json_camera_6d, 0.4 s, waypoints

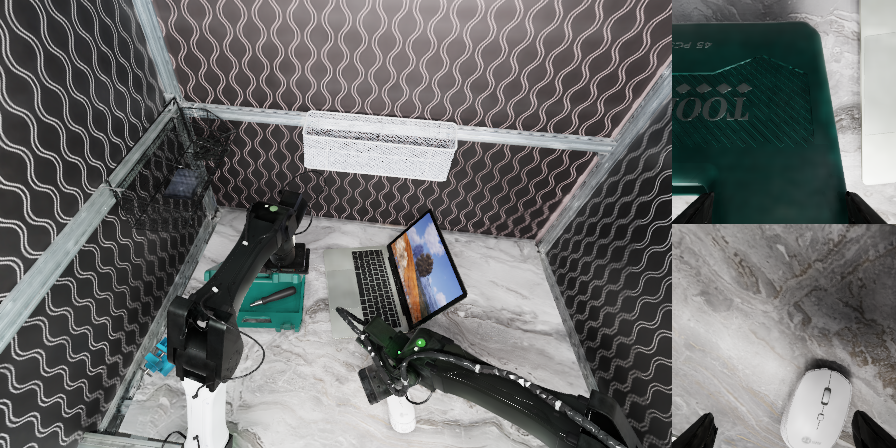R 105 349 743, -13 55 83, 92 -25 31, 79. L -126 117 841, -4 52 85, 100 3 3, 74. Camera 876, 3 -67 -74
{"right": {"position": [0.105, 0.349, 0.743], "rotation": [-0.380, -0.797, 0.469, 0.916, -0.253, 0.311], "gripper": 0.079}, "left": {"position": [-0.126, 0.117, 0.841], "rotation": [0.012, -0.852, 0.523, 0.999, 0.031, 0.027], "gripper": 0.074}}

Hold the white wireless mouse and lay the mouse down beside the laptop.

{"right": {"position": [0.140, 0.381, 0.734], "rotation": [-0.187, -0.742, 0.644, 0.982, -0.116, 0.151], "gripper": 0.080}, "left": {"position": [-0.126, 0.117, 0.841], "rotation": [0.011, -0.853, 0.521, 0.999, 0.030, 0.029], "gripper": 0.071}}
